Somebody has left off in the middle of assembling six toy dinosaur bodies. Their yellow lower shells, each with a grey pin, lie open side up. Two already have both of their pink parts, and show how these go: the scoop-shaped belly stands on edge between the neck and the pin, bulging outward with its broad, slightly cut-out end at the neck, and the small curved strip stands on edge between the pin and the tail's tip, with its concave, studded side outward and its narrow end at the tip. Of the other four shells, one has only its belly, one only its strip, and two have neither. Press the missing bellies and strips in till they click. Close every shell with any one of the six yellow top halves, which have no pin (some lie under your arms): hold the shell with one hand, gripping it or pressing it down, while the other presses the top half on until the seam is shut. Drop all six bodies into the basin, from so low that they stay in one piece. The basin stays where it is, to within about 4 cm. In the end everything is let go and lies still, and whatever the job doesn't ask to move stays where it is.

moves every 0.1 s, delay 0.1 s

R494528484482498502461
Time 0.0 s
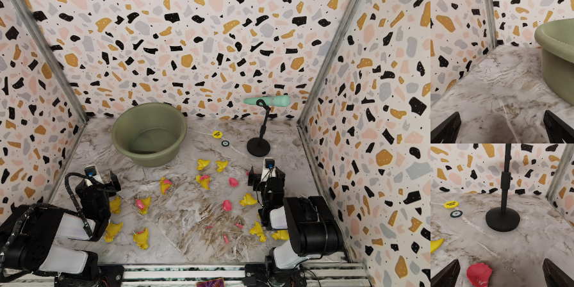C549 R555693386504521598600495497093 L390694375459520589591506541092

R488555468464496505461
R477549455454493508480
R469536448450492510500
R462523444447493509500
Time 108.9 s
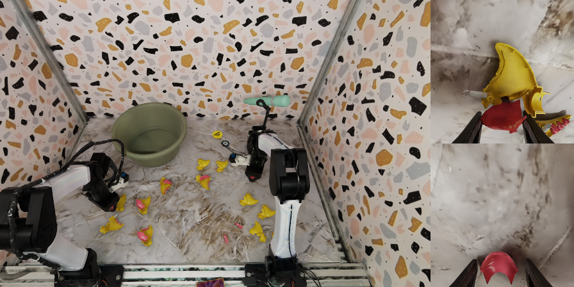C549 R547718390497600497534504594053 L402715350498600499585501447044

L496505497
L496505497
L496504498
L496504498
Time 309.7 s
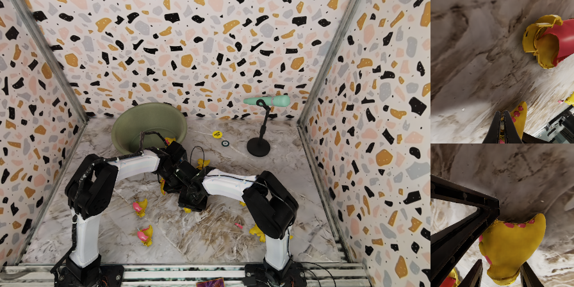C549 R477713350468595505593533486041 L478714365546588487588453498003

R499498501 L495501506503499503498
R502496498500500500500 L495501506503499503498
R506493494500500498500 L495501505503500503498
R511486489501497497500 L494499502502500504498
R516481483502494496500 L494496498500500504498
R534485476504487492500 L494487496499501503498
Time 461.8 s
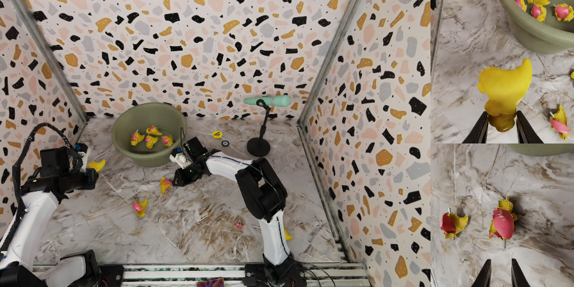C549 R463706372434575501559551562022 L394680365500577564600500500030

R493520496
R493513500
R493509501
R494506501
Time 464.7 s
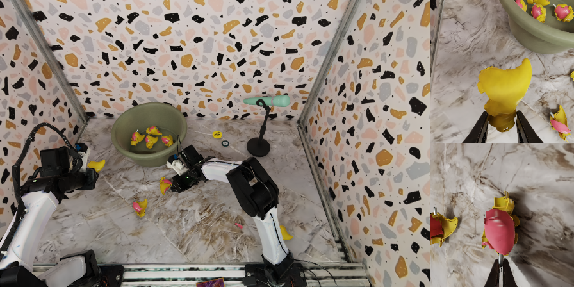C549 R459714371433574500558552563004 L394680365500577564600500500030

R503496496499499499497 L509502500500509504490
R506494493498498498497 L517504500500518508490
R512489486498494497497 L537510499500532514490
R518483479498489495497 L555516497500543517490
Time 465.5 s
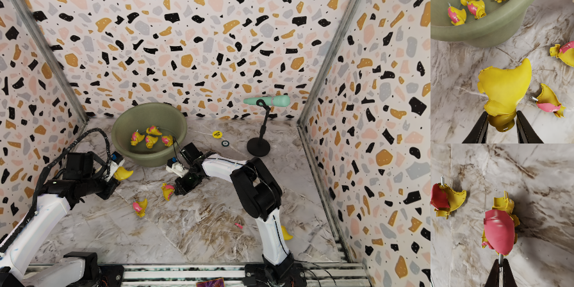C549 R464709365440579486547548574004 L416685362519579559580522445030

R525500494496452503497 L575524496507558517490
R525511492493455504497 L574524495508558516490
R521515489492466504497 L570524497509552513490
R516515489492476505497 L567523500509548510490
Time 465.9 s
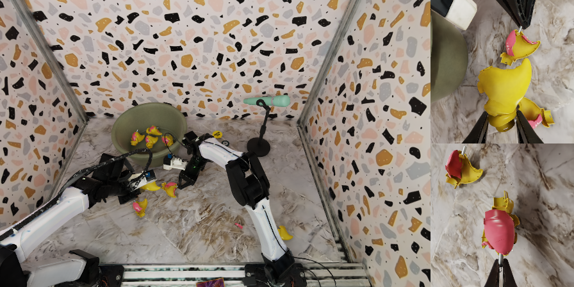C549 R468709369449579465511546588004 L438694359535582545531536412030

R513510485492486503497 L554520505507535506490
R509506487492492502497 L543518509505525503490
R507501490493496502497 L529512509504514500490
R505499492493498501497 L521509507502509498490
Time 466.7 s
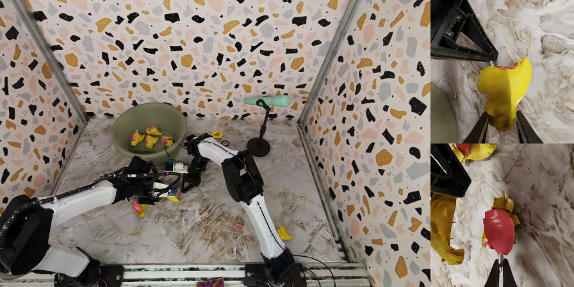C549 R471713367454577455494548588004 L454704361541584536493542409030

R504500495494500500497 L509502497498503498490
R503499496496500500497 L509502497498503498490
R501498497 L508501498498503498490
R500497499 L505500500
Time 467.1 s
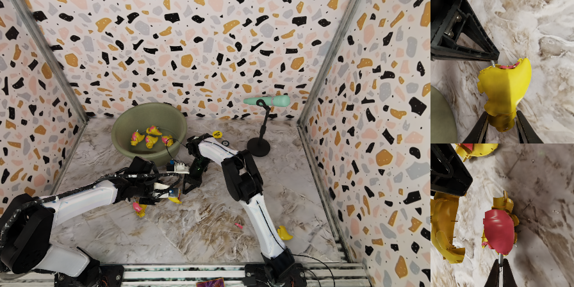C549 R472713366454574451494552585004 L455705360542584534492541409030

L504498501
L502497501
L501498501
hold
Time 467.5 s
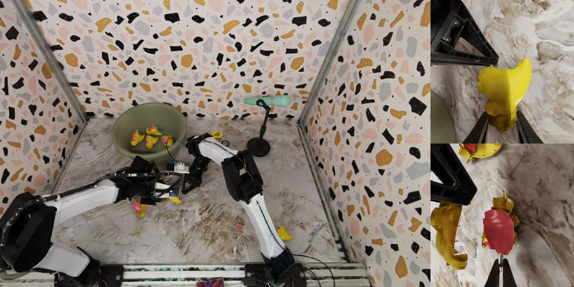C549 R472713365454574451494553585004 L456705360544584533491540409030

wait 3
L500501501502500499490
L501501503505500498490
L499506502504500499490
L496513497
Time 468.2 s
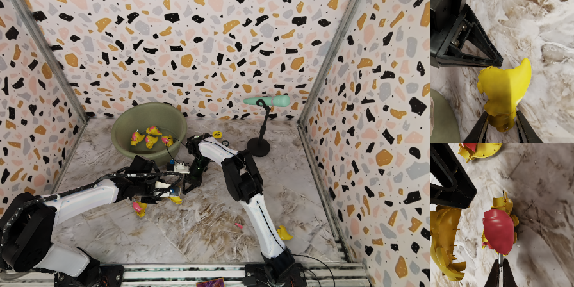C549 R472713365454574451494553585004 L457704362545582535491543410030

L495514495
L495514496499499501490
L496510497
L496509497
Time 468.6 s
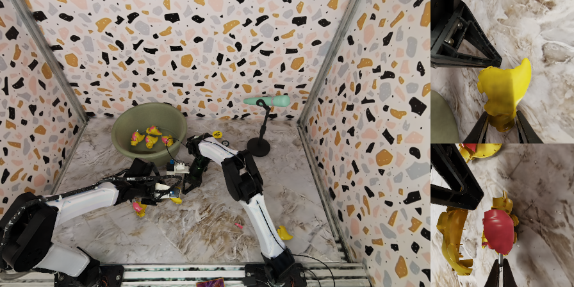C549 R472713365454574451494553585004 L457706362546581536491545411030

L496509496
L495509495
L495509495
L496508495
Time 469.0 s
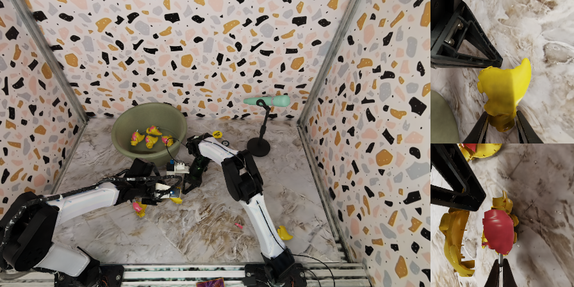C549 R472713365454574451494553585004 L457706361546581536491545411030

L497505497
L498503499
L499502500
L499501501
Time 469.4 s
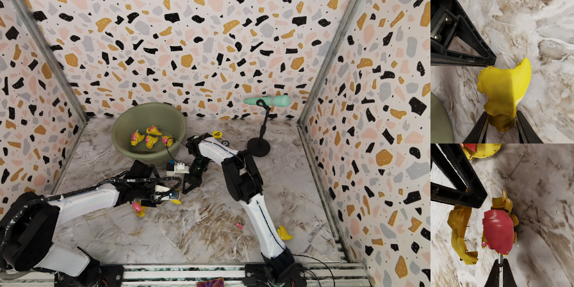C549 R472713365454574451494553585004 L456708360546582535491543410030

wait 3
L500500502
L499501504
L499503505501499501490
L499504507
L500505508501498502490
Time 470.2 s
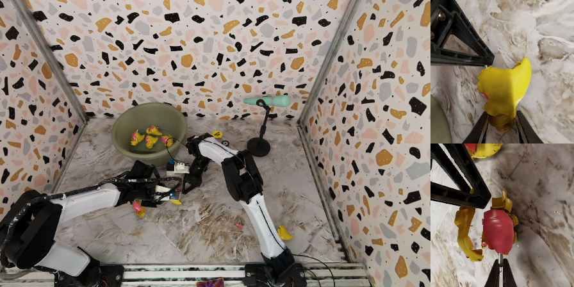C549 R472713366453574451494553585004 L456709361545582535491543410030

L500507508
L499509507500498502490
L499510506499499503490
L498511503498499503490
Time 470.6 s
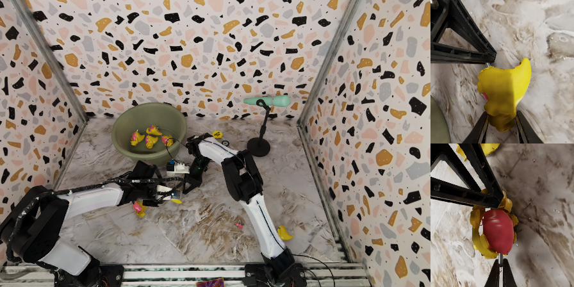C549 R472713366454574451495552585004 L456712363543583536492544410030

R499499499 L497512502497499504490
R499499498 L496511500497500504490
R498498497 L494510498496500504490
R498497496 L494508497496500504490
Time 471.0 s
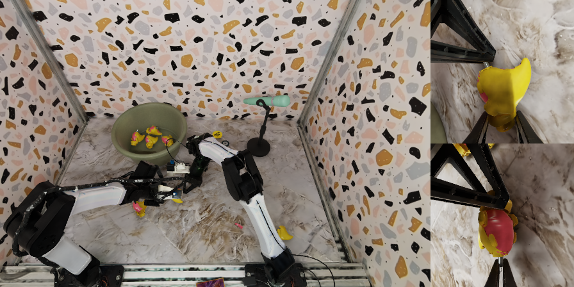C549 R473714367455576453495551586004 L457714364542583536492543410030

R497497495497501502497 L494508496496500504490
R497497495497501502497 L493508496496500504490
R497497495 L493508495496500504490
R497497496 L493507496496500504490
R498497496 L493507496497500504490
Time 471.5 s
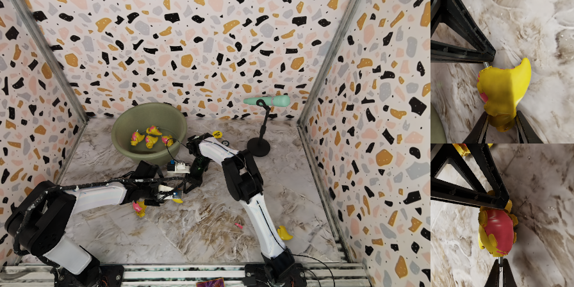C549 R473714367455575453495551586004 L457714364542583536492543410030

R498497496 L494507496497500503490
R498497497 L494507496498500503490
R499496498 L495507496498499503490
R499496499 L495507496498499503490
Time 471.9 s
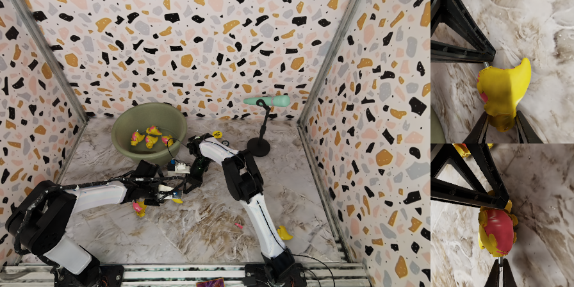C549 R473714366454574452496552585004 L457714364542584535491542410030

R499496499 L495507496498499503490
R499497499 L495507496498499503490
R499497499 L495506496498499503490
R499497499 L495506496498499503490
R499497499 L495506496498499503490
R499497499 L495506496498499503490
R499497499 L495506497498499502490
R500497499 L495506497
R500497499 L495505497
R500497499 L495506497
R499497499 L496506497
R500498499 L495506497
R500498499 L495506497
R500498499500499500514 L495506497
R500498499500499500511 L495506497
R500499501501499499508 L496506497
R501503505504499498500 L496505496
R501503505504499498500 L496505497
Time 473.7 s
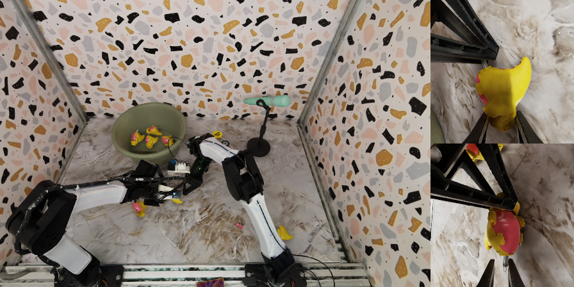C549 R472712365452571449495556583015 L456715364542584534490542410030

R501504505504499498500 L496505496
R506502505504499497500 L496505497
R511500504503498496500 L497505497
R520497512506500494500 L495503493497499503490
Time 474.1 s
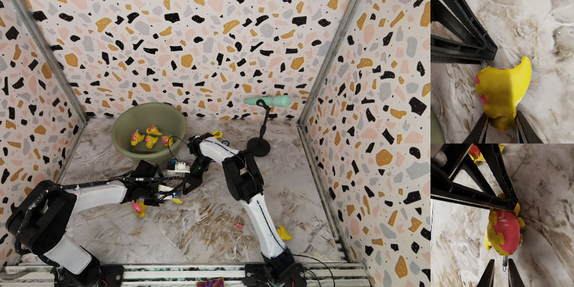C549 R472712365452571449494555583015 L456715364542584534490542410030

R527494519509502492500 L493502490495498504490
R546494510512507485500 L491493488494497504490
R565497502515511477500 L490485486492496504490
R584505484517516469514 L489465491491493502490
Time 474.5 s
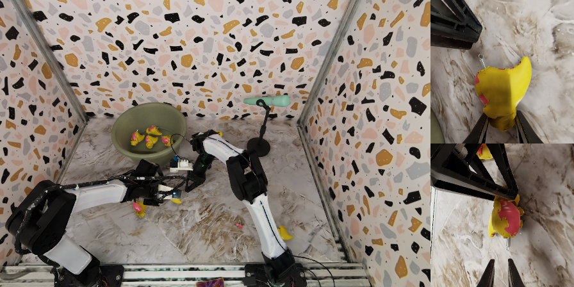C549 R478707365453575453497552585015 L455714363539586533490539408030

R591513478520519465514 L492446498493490500490
R595519473521523462508 L495421516496484495490
R596520476524525462500 L501400531501479490490
R593519478524526464500 L500393544503472487490
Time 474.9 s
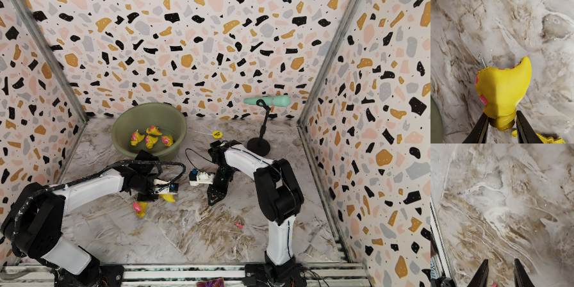C549 R503704349469589468522540589028 L449704363528592525498527404030

R590517477524526467500 L497397547502467485490
R572516487521521473500 L493415557500460483490
R557515494517517478500 L490431566499454482490
R538514506512512483500 L486456574499449479490
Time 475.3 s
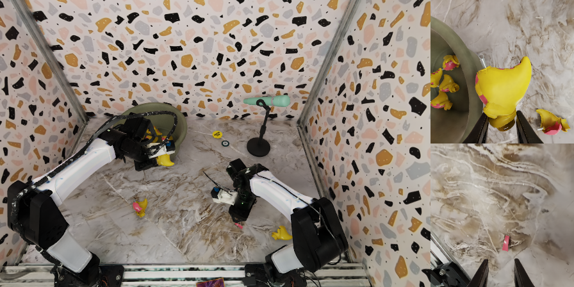C549 R525705335486598488545517588028 L447676382526589537533527410030

R527514512508509486500 L485471580501445477490
R519513515506507489500 L483488583503444476490
R517512514506506490500 L484495587505445476490
R516512514505506490500 L490502586510452477490
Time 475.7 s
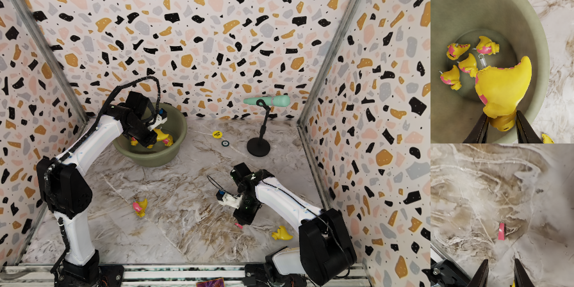C549 R529705334490599493550511586028 L440676406515590542578515440030

R516512513505505490500 L494503585514459478490
R514511512505504491500 L501514568515472483490
R511508509504503493500 L507521556515482486490
R508504507503502495500 L510521541514491490490
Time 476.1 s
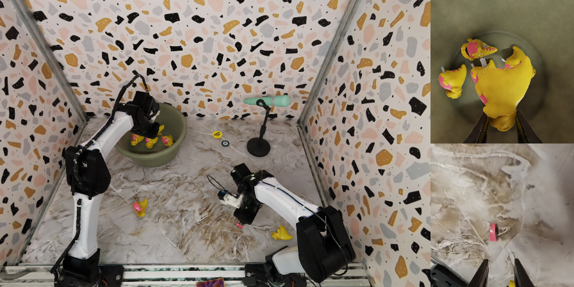C549 R531708336495600496553507584028 L435691426507589544596505474030

R505501505502501497500 L512520535513495492490
R503500502 L511512531513497493490
R501500499 L511503529513498493490
L511491526513499493490
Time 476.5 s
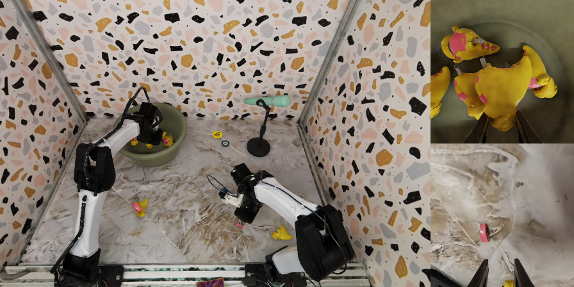C549 R533709338498600498555503584028 L436707430506590543598503480030

L511484524513500494490
L510479522512500494490
L510479520512500494490
L510478519511500494490
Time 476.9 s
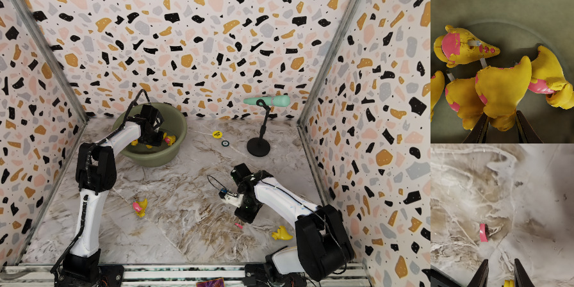C549 R533709338498600498555502584028 L436710431506589544598503481030

L510478518511500494490
L510477518511500494490
L510476518511500494490
L510478516510501495490
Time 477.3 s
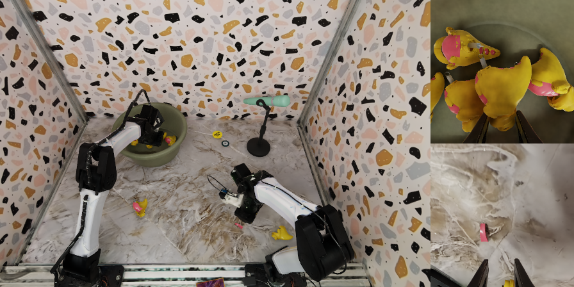C549 R533709338498600498555503584028 L436710432506589546598503481030

L508479513509501496490
L507481510507501496490
L505484507505501497490
L504486504504501498490
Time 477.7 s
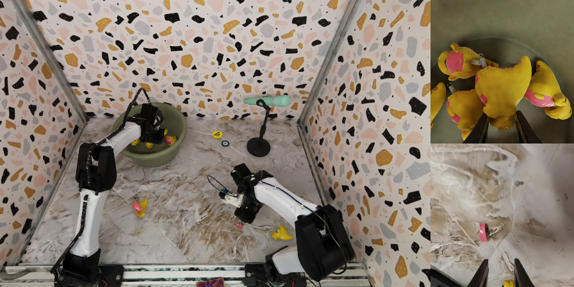C549 R533709338498600498555503584028 L437708435508586550598501482030

L502487502
L501488501
L501490500
L500495499
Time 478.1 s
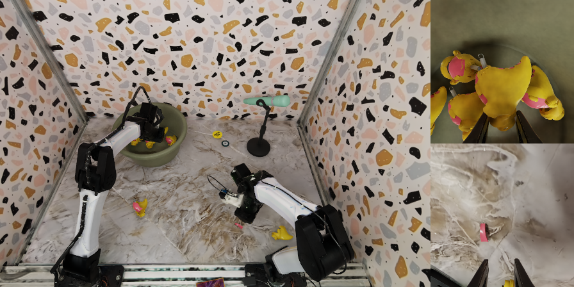C549 R533709338498600498555503584028 L438705436510584553598500481030

hold
L500504498
L500505498
L500504499
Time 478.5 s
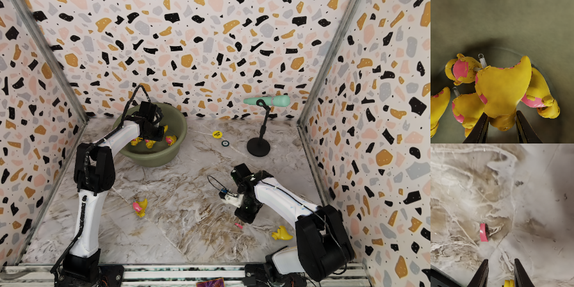C549 R533709338498600498555502584028 L438704437510584554598500481030

L500503499
L500503499
L500503499
L500503499
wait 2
L500502500499500501514
L500501500499500501512
L500501500499500500511
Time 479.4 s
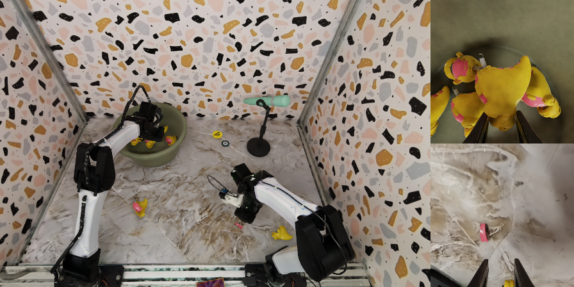C549 R533709338498600498555503584028 L438704436510584553598500481035

hold
hold
hold
R496503502501501501500 L499499498499500501500
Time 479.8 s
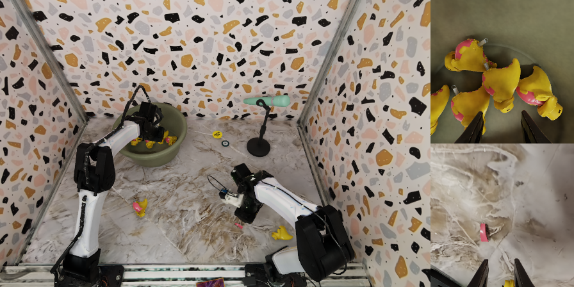C549 R533709338498600498555503584028 L438704436510584553598500481041

R491506503503503502500 L498498495498500501500
R486513498502502501500 L497491489496500501500
R481519494 L497482486496500501500
R483520493501499501500 L498463483497500500500
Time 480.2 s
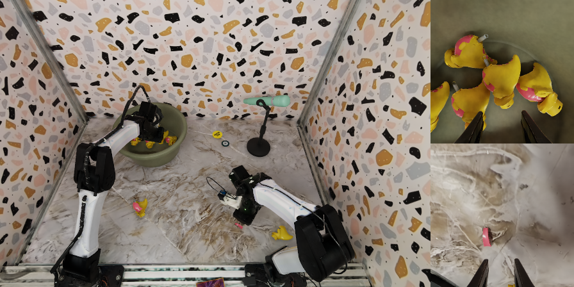C549 R531711337498600499555502583028 L437705434509586550598500481041

R487521495 L498447481498499499500
R493517499500501500500 L499427478500498495500
R495515501 L500416475502496492500
R497511502 L498426456497493487500
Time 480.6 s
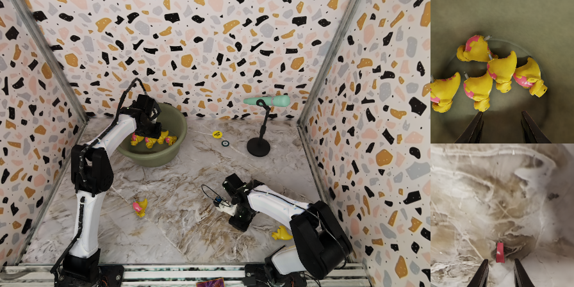C549 R528716334498600498554503584028 L437695431509587548598500481041

R498508501500500499500 L496443439492491484500
R498505501 L493465420485488480482
R498504501 L488481411481486477482
R499503501 L486493413481484476491
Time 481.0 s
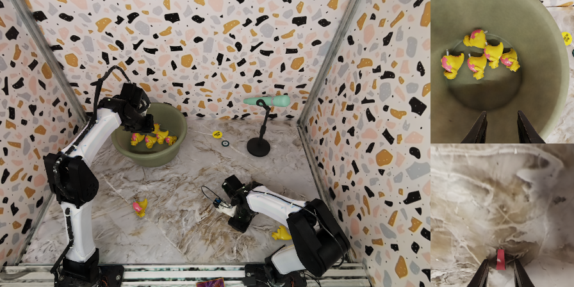C549 R528718334498600498554503584028 L436672413519587546598484490028

R499503501 L488498418483483475500
R500502501 L491512424485484475500
L493525429486485476500
L494543439488487478500
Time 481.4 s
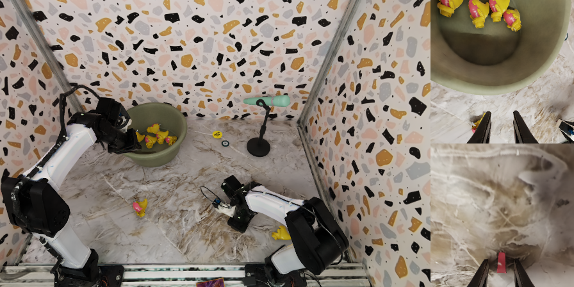C549 R527719334498600498554503584028 L431670389530589536594466507024

L495554448490488480500
L497564456490490484500
L497567461491491486500
L499554472493494490500
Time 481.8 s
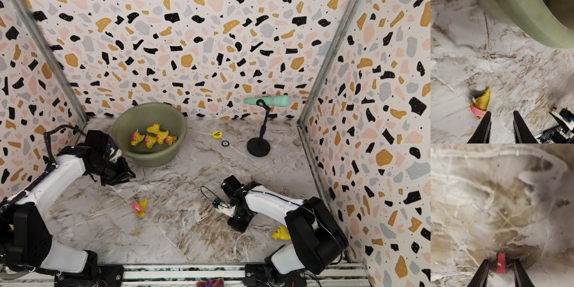C549 R527719334498600498554503584028 L426691366541588525583453529024

L499541479495495492500
L502519492499497495500
L502508497501498496500
L503503498501499496500
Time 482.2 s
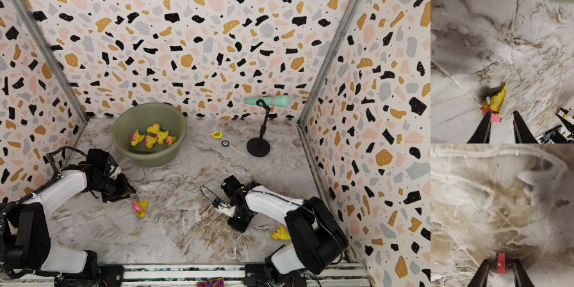C549 R527719334498600498554503584028 L425703359544587522580451535024

L502503496500499497500
L502505493498499497500
L502505492497499497500
L501504493497499497500
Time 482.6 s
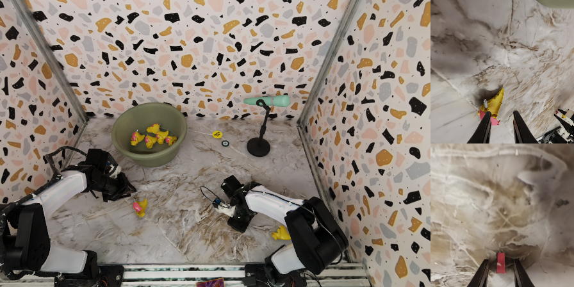C549 R527719334498600498554503584028 L426703360545586524579449535024

L501502496
L501501497
L501501498
hold
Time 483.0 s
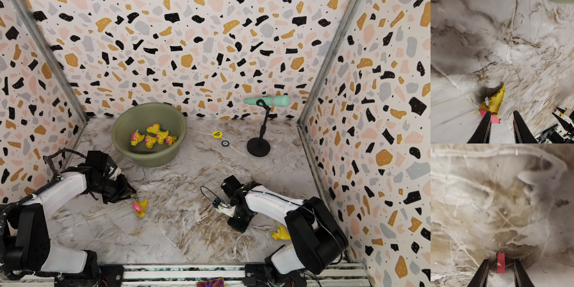C549 R527719334498600498554503584028 L426703359546586523578448536024

hold
hold
L496504504502499501500
L493508509504497502500
L490516508503495503500
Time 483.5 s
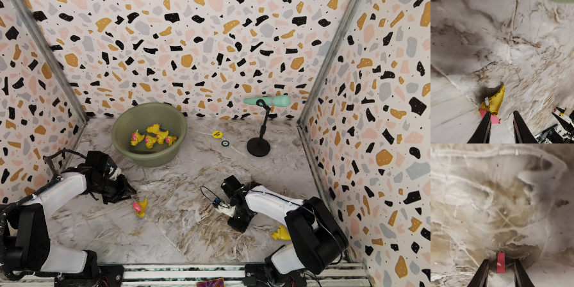C549 R527719334498600498554503584028 L426704359547585523577448536024

L489521508502495503500
L493521506501496503500
L497519506500497503500
L501516504500498503500
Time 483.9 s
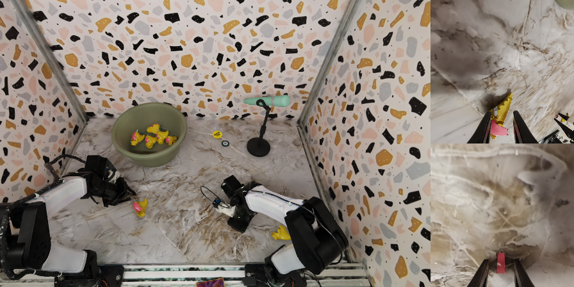C549 R527719334498600498554503584028 L424709359546585526576447539024

L503515503500499503500
L503513501499500503500
L502512500498500503500
L499509501499500503500
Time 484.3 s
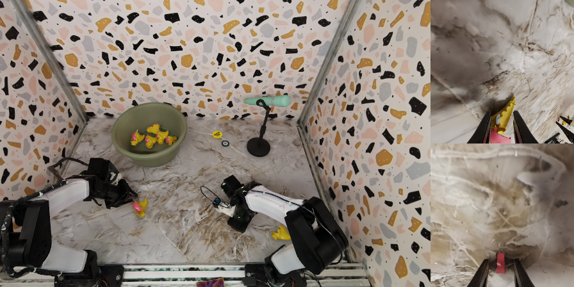C549 R527719334498600498554503584028 L425711359546585527575447539024

L498508501499500503500
L498508500499500504500
L498507501499500504500
L498507500499500503500
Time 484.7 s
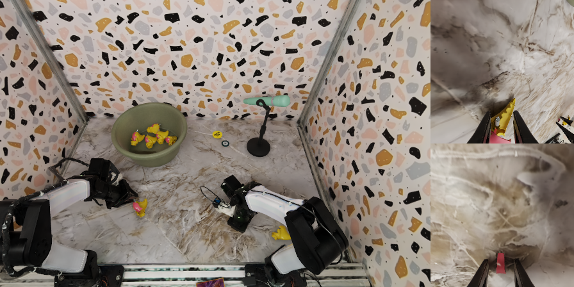C549 R527719334498600498554503584028 L426712360546585527575447539024

L498507500499500503500
L498506500
L498504500
L499502501
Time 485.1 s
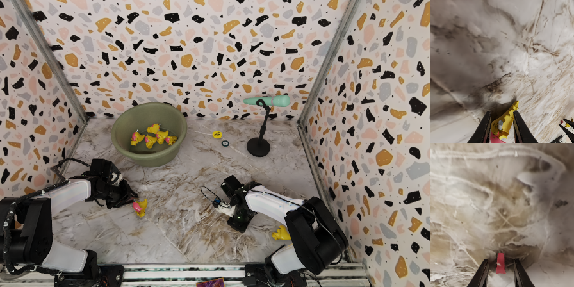C549 R527719334498600498554503584028 L425713359544586526576449540024

hold
hold
hold
hold
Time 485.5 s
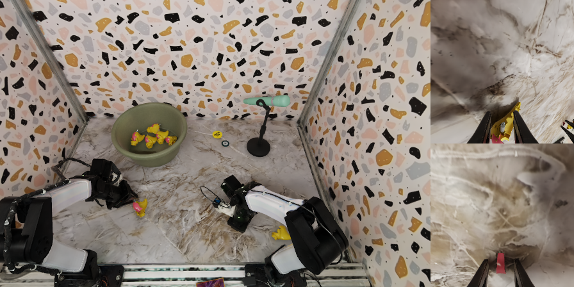C549 R527719334498600498554503584028 L425714360543586526577450540024

L500499500500500500477
L500499500500500500477
L500499500500500500492
hold
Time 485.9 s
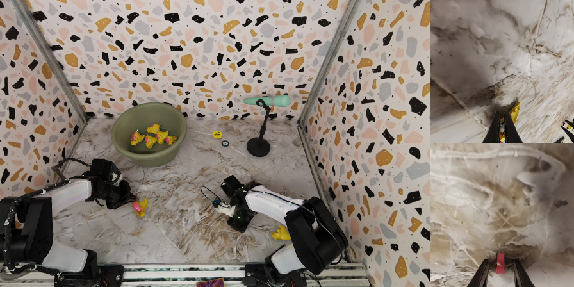C549 R527719334498600498554503584028 L425714360543586526577450540004

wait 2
L500497497498500500497
L500496494497501500497
L502488494498503500497
L503481495500505500497
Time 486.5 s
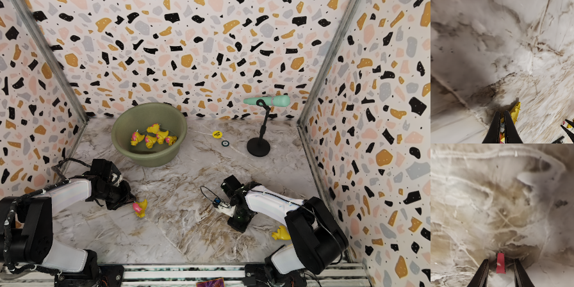C549 R527719334498600498554503584028 L425714358543587524577451541004

L511477495503512500497
L518476494505519499497
L527486490505524499497
L532495487504527498497
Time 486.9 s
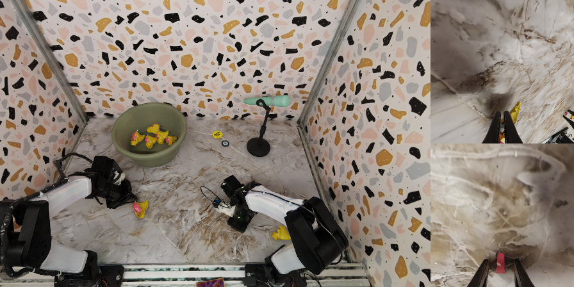C549 R527719334498600498554503584028 L428710357544587520581451532004

L527504486502522498497
L519510489500516497497
L510511493499509497497
L505510494499505497497
